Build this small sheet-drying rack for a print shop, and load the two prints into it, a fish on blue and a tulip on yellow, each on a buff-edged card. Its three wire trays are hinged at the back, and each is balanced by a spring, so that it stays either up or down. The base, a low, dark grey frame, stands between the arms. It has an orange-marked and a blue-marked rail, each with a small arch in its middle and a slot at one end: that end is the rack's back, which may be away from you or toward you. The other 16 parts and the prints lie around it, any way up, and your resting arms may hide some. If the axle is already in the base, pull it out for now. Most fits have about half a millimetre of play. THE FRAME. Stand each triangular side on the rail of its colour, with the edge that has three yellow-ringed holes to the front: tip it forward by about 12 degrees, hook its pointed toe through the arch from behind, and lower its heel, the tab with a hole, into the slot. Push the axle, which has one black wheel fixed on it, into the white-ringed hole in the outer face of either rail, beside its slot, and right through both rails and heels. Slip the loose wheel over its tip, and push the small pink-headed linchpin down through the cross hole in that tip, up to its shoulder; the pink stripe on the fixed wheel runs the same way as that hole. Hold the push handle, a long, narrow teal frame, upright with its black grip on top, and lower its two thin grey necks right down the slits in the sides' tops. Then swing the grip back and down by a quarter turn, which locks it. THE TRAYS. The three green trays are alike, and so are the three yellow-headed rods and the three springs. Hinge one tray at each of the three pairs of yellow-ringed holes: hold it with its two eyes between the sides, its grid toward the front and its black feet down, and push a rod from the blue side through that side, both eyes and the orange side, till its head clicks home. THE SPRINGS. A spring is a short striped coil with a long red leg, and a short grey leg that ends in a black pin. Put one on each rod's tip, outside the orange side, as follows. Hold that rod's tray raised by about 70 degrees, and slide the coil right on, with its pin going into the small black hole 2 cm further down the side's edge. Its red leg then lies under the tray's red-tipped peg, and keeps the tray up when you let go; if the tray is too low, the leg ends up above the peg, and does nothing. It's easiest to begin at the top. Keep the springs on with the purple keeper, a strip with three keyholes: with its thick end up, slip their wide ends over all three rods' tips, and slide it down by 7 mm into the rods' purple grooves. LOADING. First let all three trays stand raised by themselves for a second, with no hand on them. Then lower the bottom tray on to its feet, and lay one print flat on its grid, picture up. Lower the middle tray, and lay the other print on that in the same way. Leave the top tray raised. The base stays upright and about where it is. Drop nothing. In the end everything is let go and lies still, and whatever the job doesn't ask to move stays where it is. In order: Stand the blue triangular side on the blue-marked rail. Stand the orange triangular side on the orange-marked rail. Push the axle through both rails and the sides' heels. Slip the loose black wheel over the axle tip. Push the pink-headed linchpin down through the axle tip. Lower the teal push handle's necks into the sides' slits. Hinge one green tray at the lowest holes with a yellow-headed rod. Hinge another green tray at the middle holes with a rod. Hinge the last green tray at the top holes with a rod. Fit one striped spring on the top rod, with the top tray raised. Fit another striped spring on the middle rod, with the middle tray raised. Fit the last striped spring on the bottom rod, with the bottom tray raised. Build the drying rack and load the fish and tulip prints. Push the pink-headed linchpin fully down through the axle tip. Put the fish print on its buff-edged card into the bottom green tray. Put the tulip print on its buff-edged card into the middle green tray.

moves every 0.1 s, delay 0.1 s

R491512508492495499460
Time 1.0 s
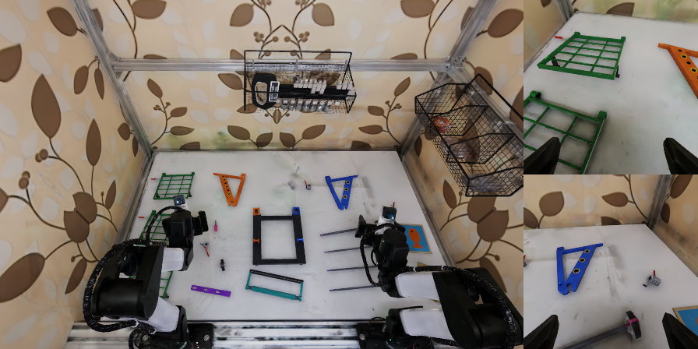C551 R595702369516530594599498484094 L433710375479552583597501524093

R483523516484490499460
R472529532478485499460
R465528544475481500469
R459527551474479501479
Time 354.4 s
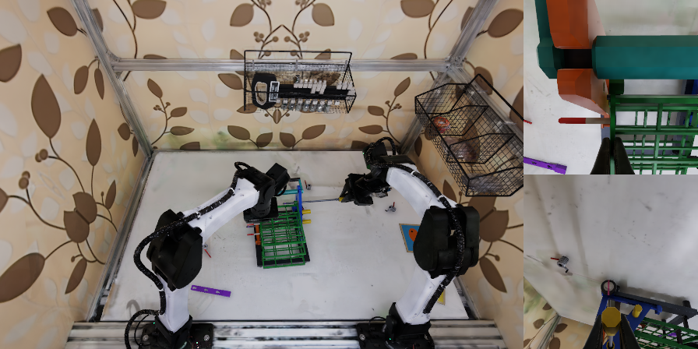C551 R568695384462590519510525404013 L498694363498598520599500511004

R492498501
R491497501
R491497501
R492498501
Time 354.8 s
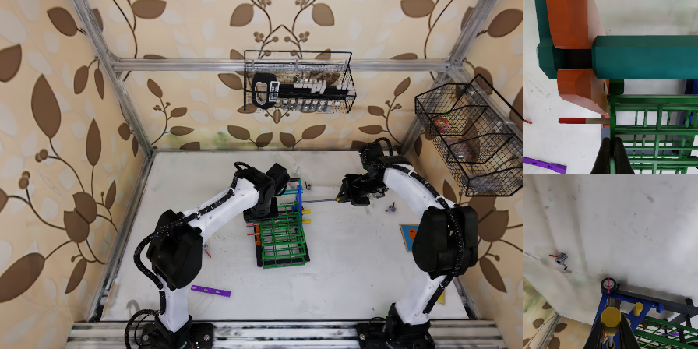C551 R565695383462590519509525404013 L498694363498598520599500511004

R492498501
R491498501
R491498501
R491498501
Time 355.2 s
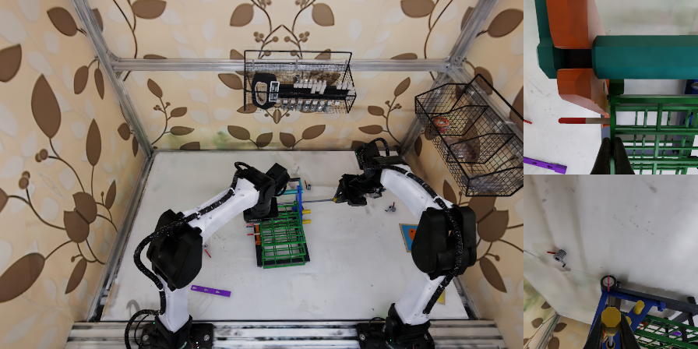C551 R563695383462590519510525404013 L498694363498598520599500510004

R491498501
R492498501
R492498501
R491498501
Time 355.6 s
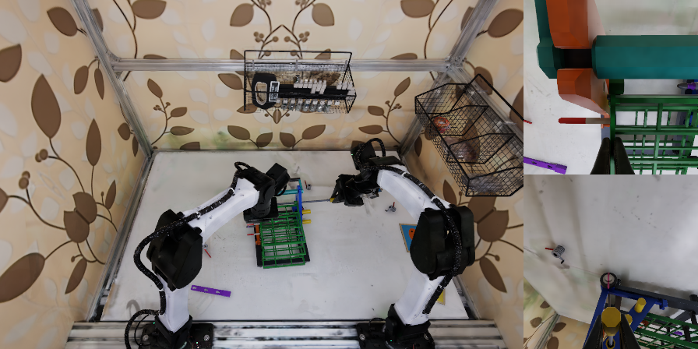C551 R560695383462590519510525404013 L498694363498598520599500510004

R492498501
R491498501
R491498501
R491498501
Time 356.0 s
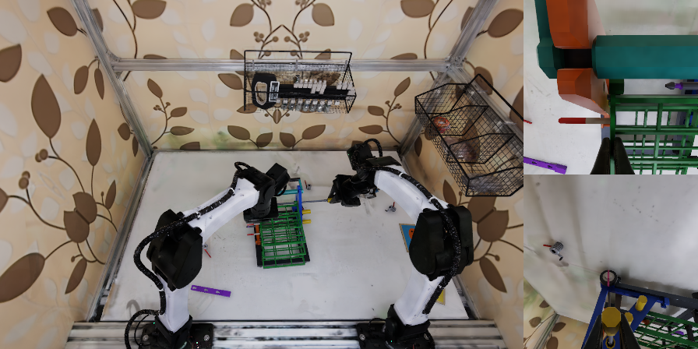C551 R558695382462590520509525404013 L498694363498598520599500510004

R491498501
R490498501
R491498501
R490498501
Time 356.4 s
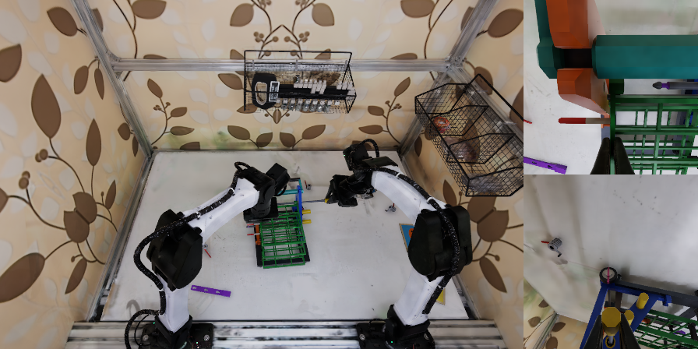C551 R555695382462590520509525404013 L498694363498598520599500510004

R490498500
R490498500501499500490
R493498501
R495499501
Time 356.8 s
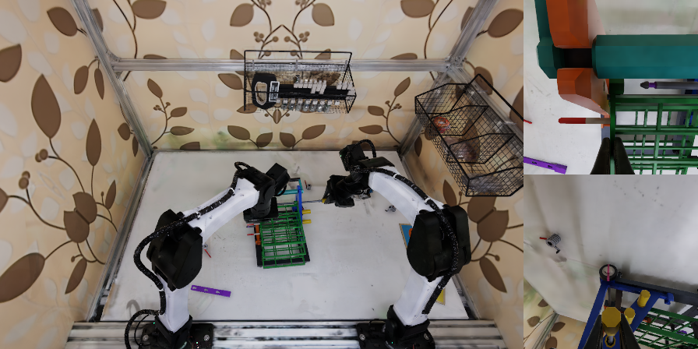C551 R553695382463591520509525404013 L498694363498598520599500510004

R496499501
R496499501
R496499501
R496499501
R496499501
R497499501
R498499501
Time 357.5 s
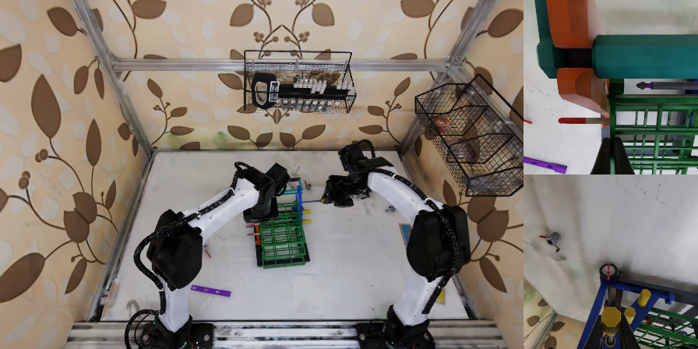C551 R553695382463590520510526404013 L498694363498598520599500510004

hold
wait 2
R498499501 L500499499
R497499501 L501499499
R496499501
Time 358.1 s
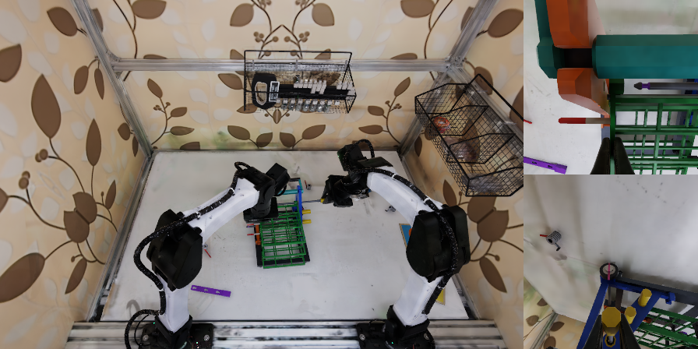C551 R552694382463591521510526404013 L498694363498598520599500510004

R495499500
R494500500
R493501500
R493501500
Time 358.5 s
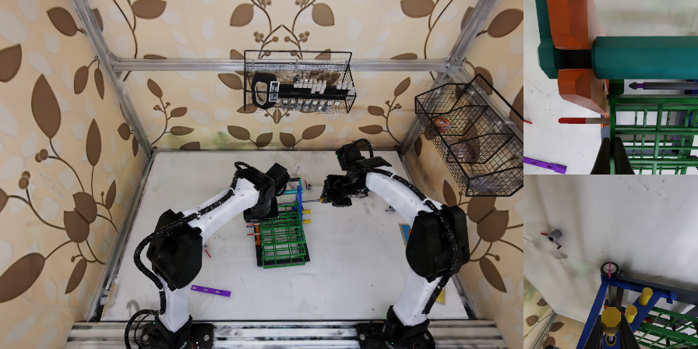C551 R551694382464591521511527404013 L498694363498598520599500511004

R492501500
R492501500
R492501500
R492501500
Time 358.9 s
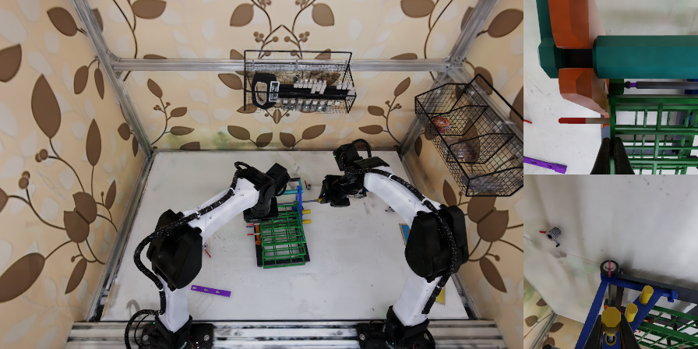C551 R550694382464591521510526404013 L498694363498598520599500511004

R491501500
R489501500
R488501500
R487500501
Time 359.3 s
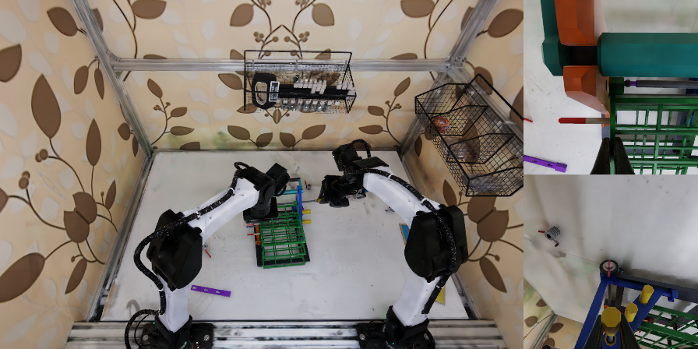C551 R549694382464591521510526404013 L498694363497598520599500511004

R487500500 L502499501
R486500500 L502499501
R485500500500500504490 L502499501
R500500500500500500490 L500500500500500500497
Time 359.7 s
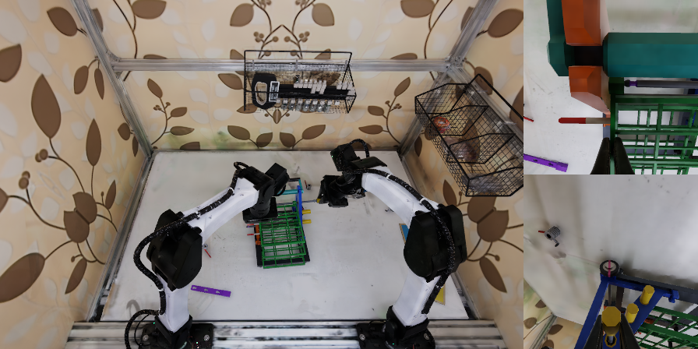C551 R549694382466592521510526404013 L497694363497598519599500512003

hold
hold
hold
R500500500
R501500501500500502490
R502500501
R502501501
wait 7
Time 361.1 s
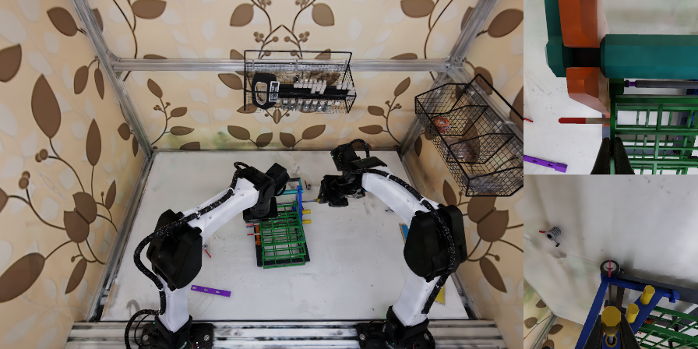C551 R549694382465591521510527404013 L498694363498598520599500511003

L498500499
L498500499
L498500499
L498500499
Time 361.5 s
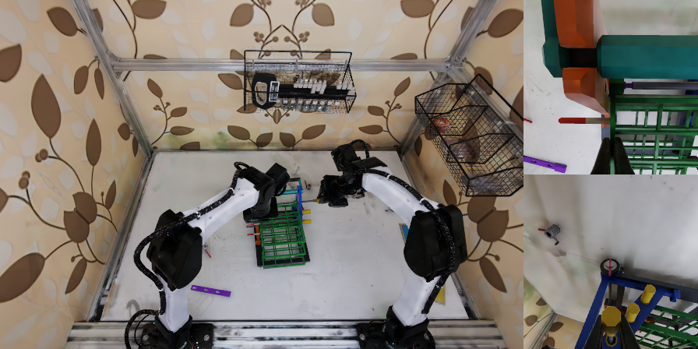C551 R549694382464591521510527404013 L498694363498598520599500511003

L498500499
L499500499
L499500499
hold
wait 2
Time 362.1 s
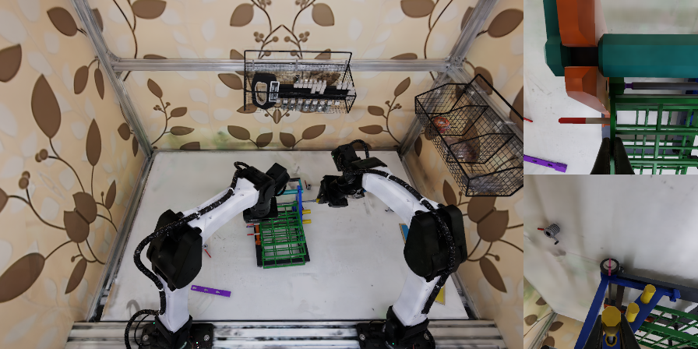C551 R549695382463591521511526404013 L498694363497598520599500511004

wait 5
R498499499
R495499498500500501490
R493499498
R494499499
R493498499
R491498499
R490499499
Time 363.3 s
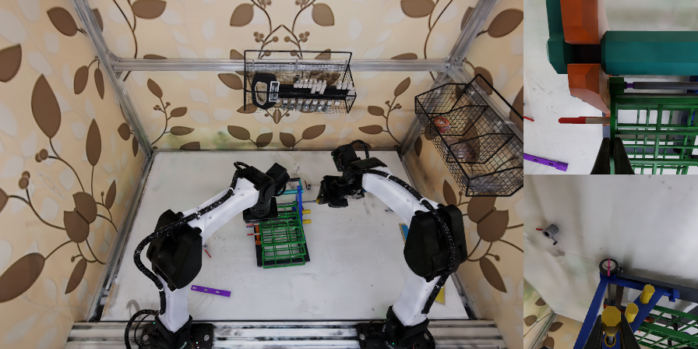C551 R548695382463591521510526404013 L498694362497598519599501511004

R489498500
R489499500
R488499500
R487499500
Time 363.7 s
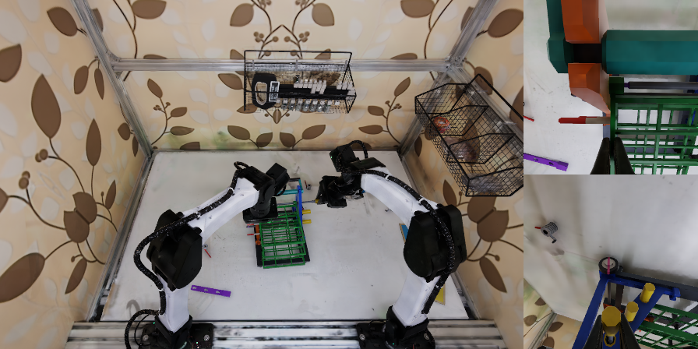C551 R548695381464591521510526404013 L498694362497598519599501511004

R486499500
R485498500
R485499500
R484499500
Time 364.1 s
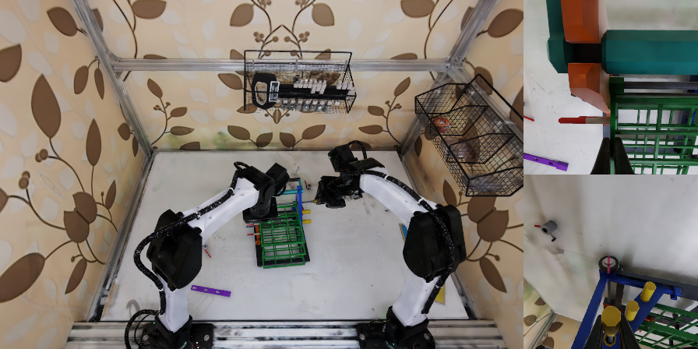C551 R547695381464591521510526404013 L498694362497598519599501511003

R484499500
R483499500
R483499500
R482499500
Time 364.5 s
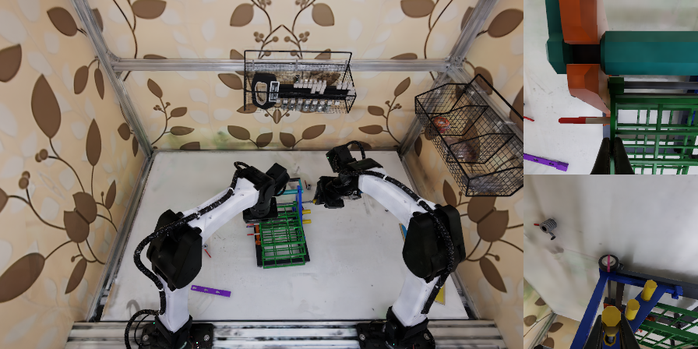C551 R546695381465591522510527404013 L498694362497598520599501511003

R481499500
R500500500500500500490
hold
hold
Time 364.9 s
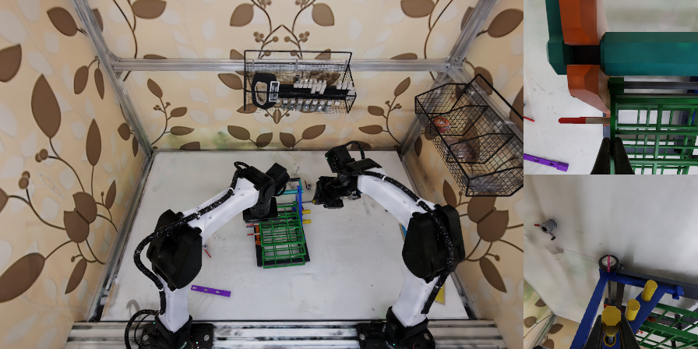C551 R546695381465591522510527404014 L498694362497598520599501511004

R497500499
R497500499500499500518
R498500499500500500518
R499500500500500500515
L499501498
R498499501 L499501498
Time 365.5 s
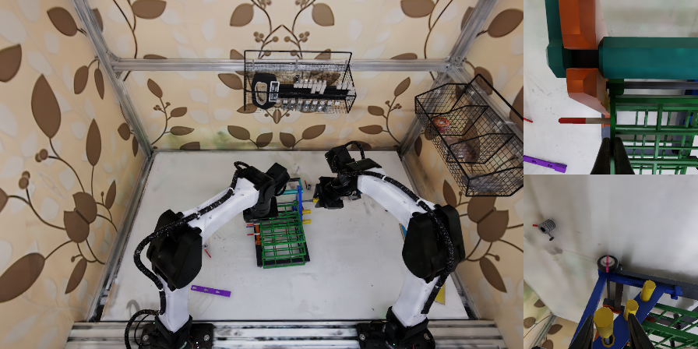C551 R546695381465591521510526404030 L498694363498598520599500512004

L499501498
L499501498
R498500500500499500500 L499501498
R505499500 L500501498
R511499500500498500500 L500501498
R519498501 L500501498
R526497501499498501500 L499501498
R527496502500500500500
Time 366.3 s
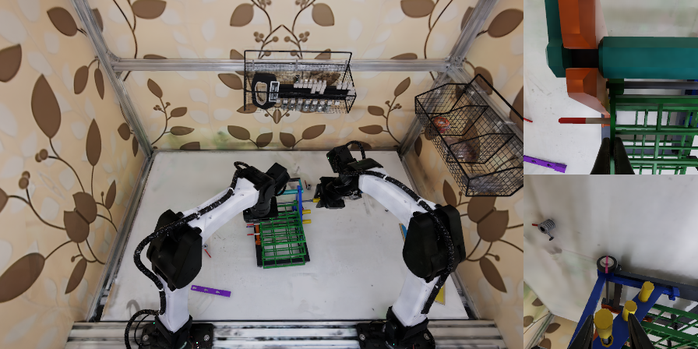C551 R549695381465591520511526404030 L498694363498598520599500512004

R523495502 L499501498
R513494501501500500500
R508494500 L499501498
R505494500
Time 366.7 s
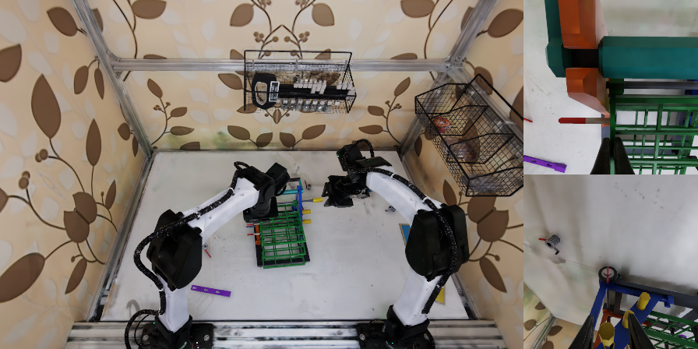C551 R553695382465592520511525404030 L498694363498598520599500512004

R504494500
R505494500501501501478
R505494500501501501478
R504495500501501501489
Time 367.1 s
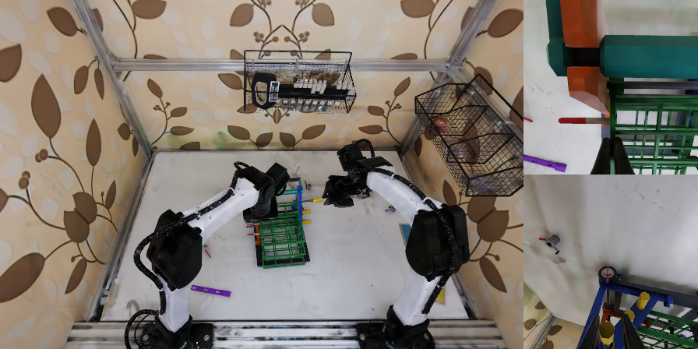C551 R554694382465591520510526404006 L498694363498598520599500512004

R502497500
hold
hold
hold
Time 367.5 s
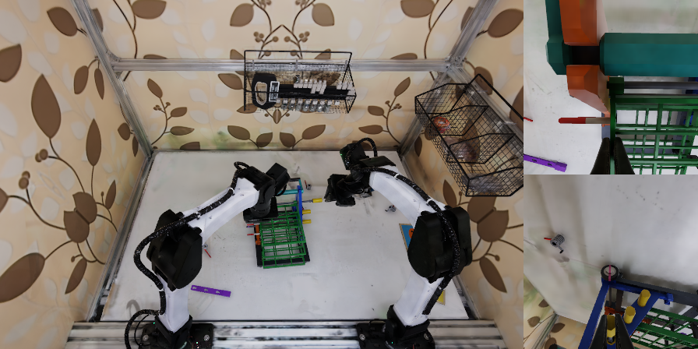C551 R554693382464591521510526404006 L498694362497598520599500512004

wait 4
R498503501
R495503501
R494504502500501499500
R492504501
R491504502
R488503502
R488503502
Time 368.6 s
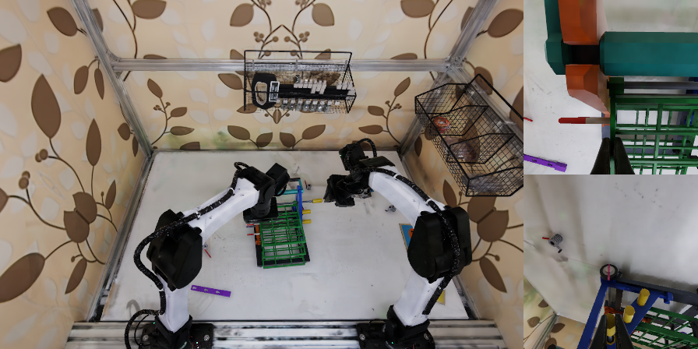C551 R553693381464591521510526404006 L498694362497598520599500512004

R488503503
R489503504
R487503504
R485503504
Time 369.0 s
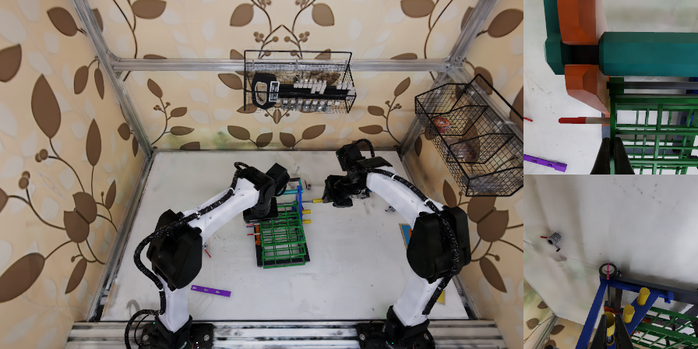C551 R552694381466592521509526404006 L498694362497598520599500512004

R483502503
R480502503
R478502503
R476501503500498503500
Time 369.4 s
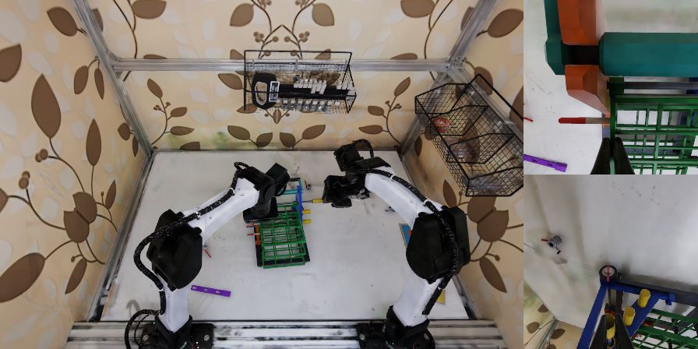C551 R552694381469592522508526404006 L498694363497598520599500512004

R474501503500497504500
R471501503500497504500
R469501502500496504500
R500500500500500500500
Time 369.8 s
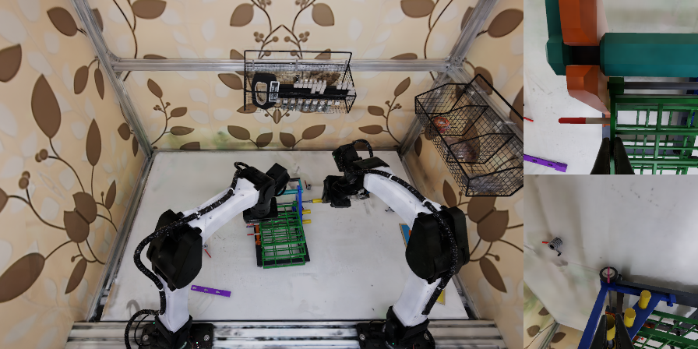C551 R552694381471593523507526404006 L498694363497598520599501512004

R500500500
R503500501
hold
hold
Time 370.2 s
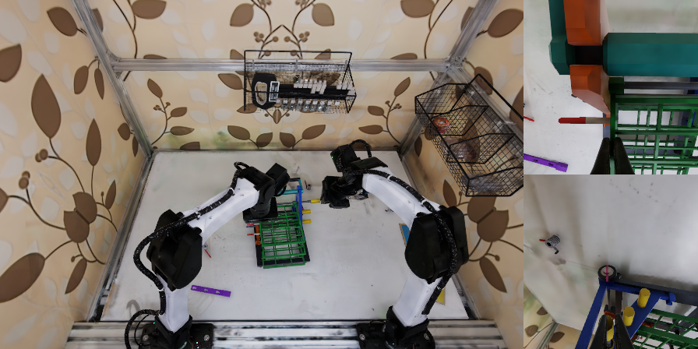C551 R551694381470593522507525403006 L497694363497598520599501512004

hold
R500499504501498502500 L502500500
R501499507502496504500 L502500501
R501499507502496505500 L502500501
R500500506502497503500 L502499501
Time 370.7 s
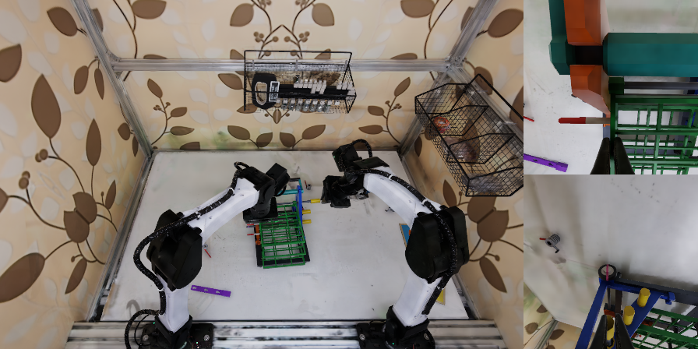C551 R552694381467592521508525404006 L497694363497598520599501512004

R498501505501499501500 L502499501
R497501503 L502499501
R498501503 L502499501
R495501503 L502499501
R492501503 L502499501
R489501502
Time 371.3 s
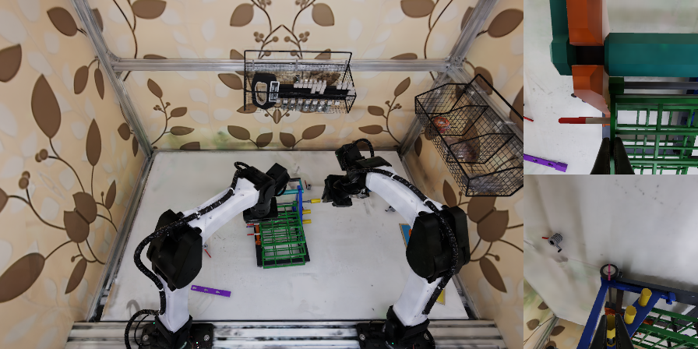C551 R552694382466592522509526404006 L498694363497598520599500512004

R491501503
R489501503
R488501504
R487501504
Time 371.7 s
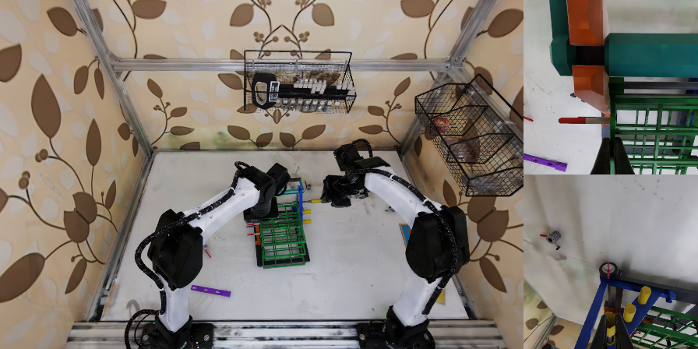C551 R551694381466592521509526404006 L498694363497598520599501512004

R485501504
R485501504
R484501505
R482501505
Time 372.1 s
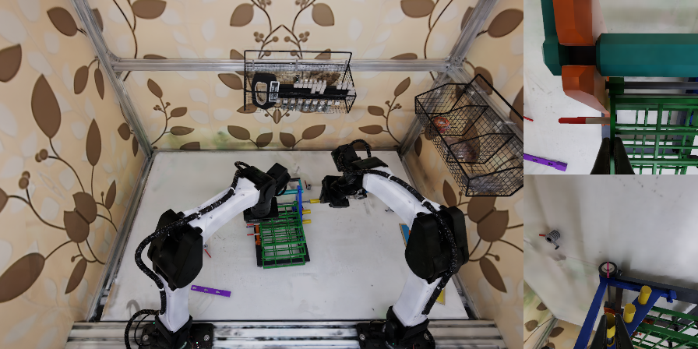C551 R550694381468592522508526404006 L498694362497598519599501512004

R480501504
R478501504501498503500
R478501504501498503500
R481500505
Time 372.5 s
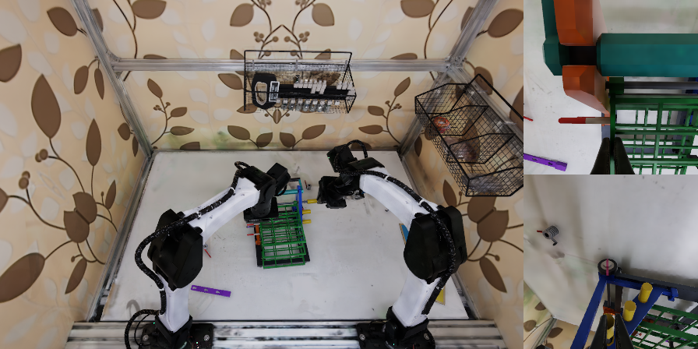C551 R547694380467592522510526404006 L498694362497598519599500512004

R481500506
R480500505
R481500506
R485501506
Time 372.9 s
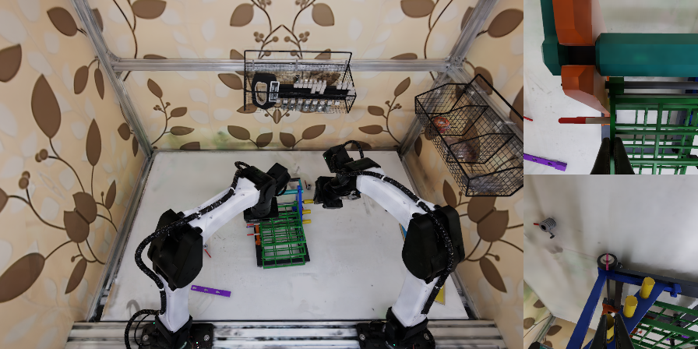C551 R545694380467592522510526404006 L498694362497598519599500512004

R487501506
R487501505
R487500505
R487500505
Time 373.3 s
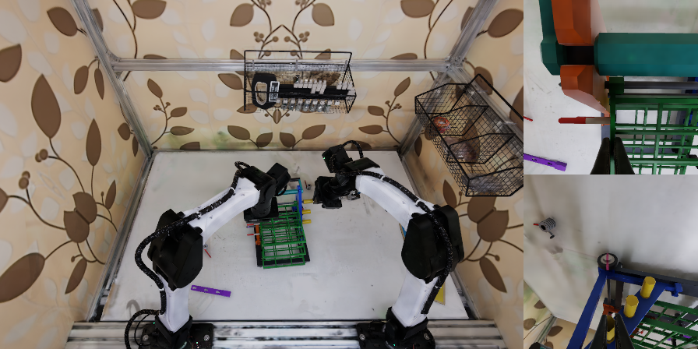C551 R545694380467592522509526404006 L498694362497598519599500512004

R487500505
R488500504
R488500502
R495499501
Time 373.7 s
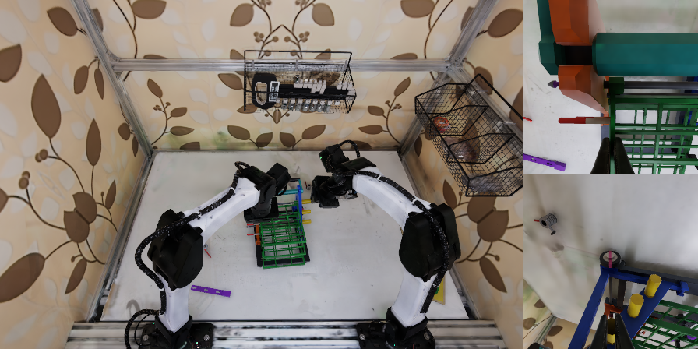C551 R542694381467592522509527404006 L498694362498598519599500512004

R497499501
R497499501
R500499501 L501501504505500500497
R503499502 L502502507509500500497
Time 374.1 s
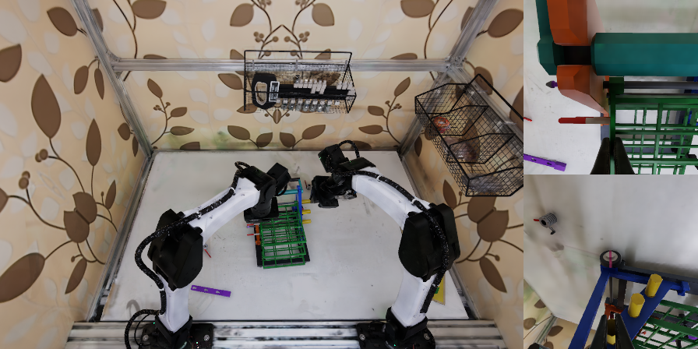C551 R542694381467592522509527404006 L499694363498598520599500511004

R507499502 L500502503508500500497
R510499502 L499502500505500500497
R512499503 L499501500502500500514
R514500503 L499501500501500500510
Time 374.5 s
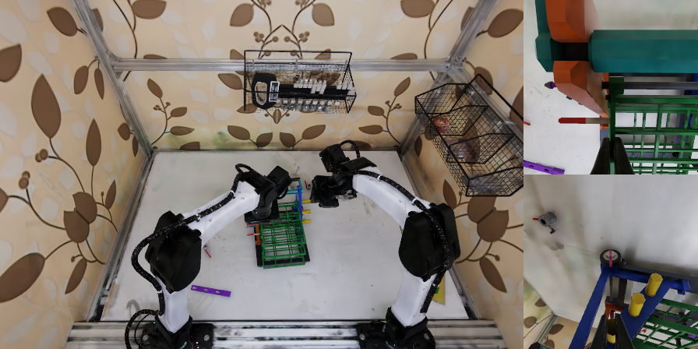C551 R542694382465591522509526404006 L499694363497597524599500511005

R513500502 L499501500501500500507
R512501501
R512501500 L498501499
R512501500 L498501499
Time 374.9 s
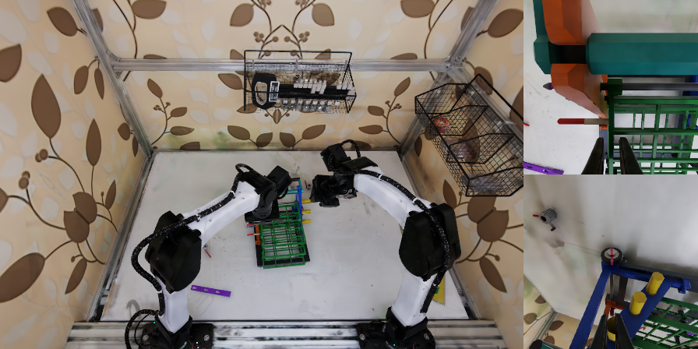C551 R542694382464591522510527404006 L499694363498597524599500511013

R512501500 L498501499
R512501500500501497500
R512501500500502497500 L499498500
R511502499499502497500 L499497501
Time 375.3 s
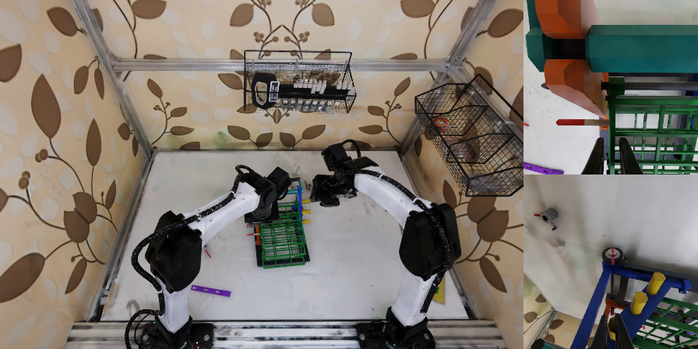C551 R543694382463590522510527404006 L499695363497597524599500511013

R509502498499502497500 L499497501
R506501497 L499497501
R505502496 L499497501
R504501496 L499497501
